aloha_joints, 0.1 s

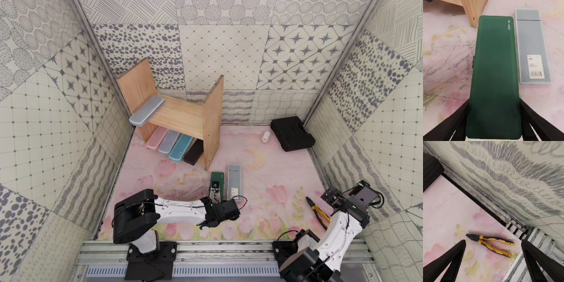R joints -51 44 36 -42 0 -1, 152 -485 152, 41 -50 -76, -77 -64 0, 92. L joints -73 91 48 -31 -36 -63, 182 41 63, 60 -6 -80, -8 -100 1, 69. Camera -122 63 898, 63 -1 -78, 0 -100 1
[-1.270, 1.585, 0.844, -0.533, -0.622, -1.091, 0.75, -0.884, 0.764, 0.633, -0.732, -0.006, -0.018, 1.00]

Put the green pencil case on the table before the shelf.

[-1.236, 1.665, 0.763, -0.315, -0.657, -1.054, 0.58, -0.884, 0.764, 0.633, -0.732, -0.006, -0.018, 1.00]
